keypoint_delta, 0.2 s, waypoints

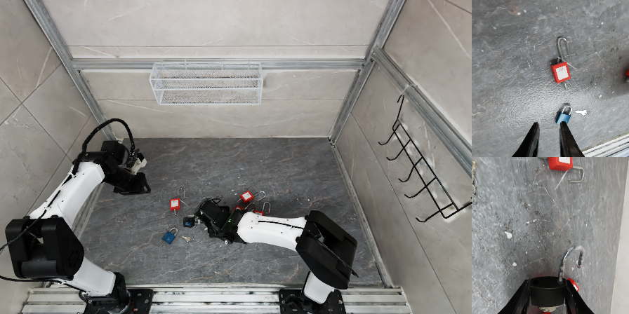R -76 781 377, -25 78 58, 3 -59 81, 32. L -332 714 446, 29 93 21, 96 -27 -10, 23. Camera 880, 0 76 65, 100 0 0

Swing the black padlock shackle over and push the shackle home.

R511483515463449548457481490 L510495498510497498502501502
